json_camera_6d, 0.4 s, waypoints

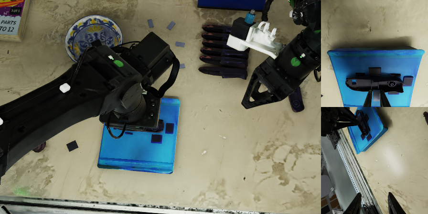R 163 -18 758, -53 56 64, 53 -37 76, 39. L -43 26 835, 11 30 95, 98 10 -15, 9. Camera 860, -4 -31 -95
{"right": {"position": [0.163, -0.018, 0.758], "rotation": [-0.660, -0.745, 0.100, 0.533, -0.370, 0.761], "gripper": 0.039}, "left": {"position": [-0.043, 0.026, 0.835], "rotation": [0.136, -0.948, 0.286, 0.984, 0.096, -0.149], "gripper": 0.009}}

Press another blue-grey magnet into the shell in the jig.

{"right": {"position": [0.163, -0.018, 0.758], "rotation": [-0.660, -0.745, 0.098, 0.532, -0.372, 0.761], "gripper": 0.038}, "left": {"position": [-0.043, 0.026, 0.840], "rotation": [0.129, -0.947, 0.295, 0.986, 0.090, -0.139], "gripper": 0.000}}
